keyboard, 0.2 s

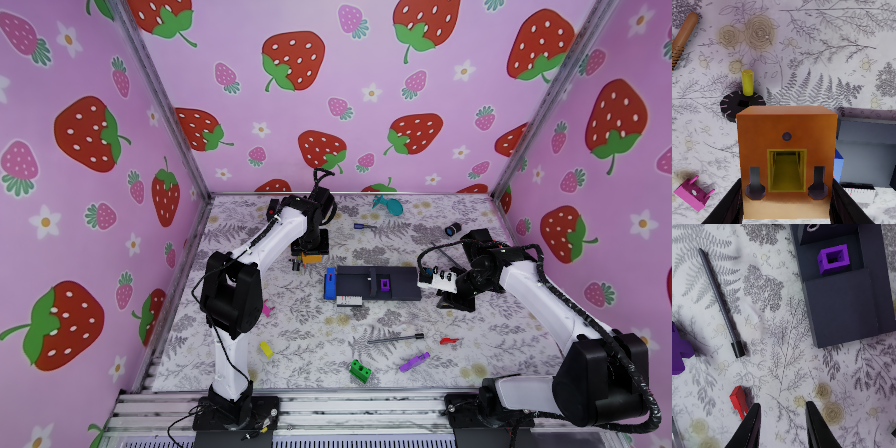R 280 758 365, -35 93 10, 23 -1 97, 31. L -73 749 513, -1 98 22, 100 0 6, 56. Camera 883, 0 77 64, 100 0 0

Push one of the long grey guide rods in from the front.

R> a3 f17 s13 q5 j1 x1 L> d26 s13 e1 x41
